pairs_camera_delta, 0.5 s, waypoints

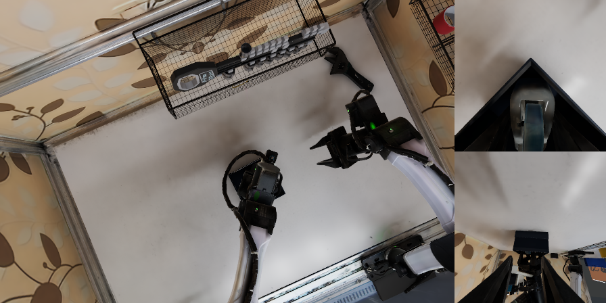R 256 9 864, -57 26 78, 40 92 -1, 41. L 93 84 924, 10 -25 96, 94 33 -2, 53. Camera 976, 0 -6 -100

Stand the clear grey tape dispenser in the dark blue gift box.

R: position x=-1 y=-1 z=+0 rotation rx=-0.1 ry=+0.3 rz=+0.5 grip=-1 | L: position x=-2 y=+7 z=+11 rotation rx=-2.3 ry=-0.8 rz=+0.1 grip=-14
